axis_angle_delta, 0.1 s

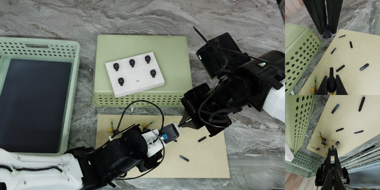R 207 -128 146, -2 38 -92, -85 -49 -18, 5. L 198 -81 72, 51 -71 -49, -86 -47 -22, 14. Camera 4 9 712, 43 -6 -90, -3 -100 6

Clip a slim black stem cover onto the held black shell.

right position: 0.1 0.5 -0.6; rotation: 0.37 -0.93 -0.02 0.9; gripper: 0.2
left position: 0.5 -1.3 3.0; rotation: -0.93 -0.37 -0.01 7.8; gripper: 0.0
